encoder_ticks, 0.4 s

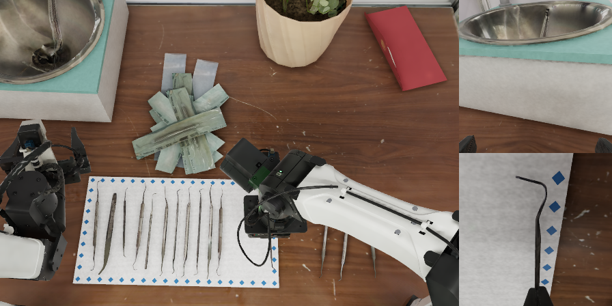R joints 48 97 63 -53 -1 47, 195 -87 51, -1 1 -100, 2 -100 -1, 3. L joints -5 92 10 70 -18 2, 354 327 96, 95 22 -21, 20 -97 -10, 92. Camera -2 -1 850, 40 -1 -92, -1 -100 1
2595,3149,2768,1444,2037,2585,3,1987,3095,2158,2849,1847,2067,92

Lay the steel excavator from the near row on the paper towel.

2655,3236,2889,1408,2036,2678,0,1987,3095,2158,2849,1847,2067,92
